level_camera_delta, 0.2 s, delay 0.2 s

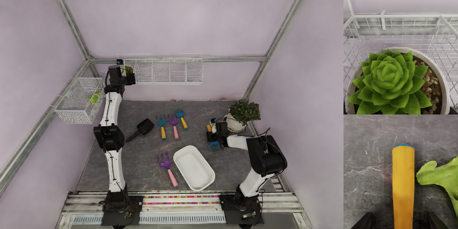R 277 851 521, -11 78 62, 98 0 18, 60. L -293 536 772, 0 30 95, 100 0 0, 82. Camera 868, 0 77 64, 100 0 0

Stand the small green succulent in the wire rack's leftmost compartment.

R500500500500500500496 L499503499499500500464
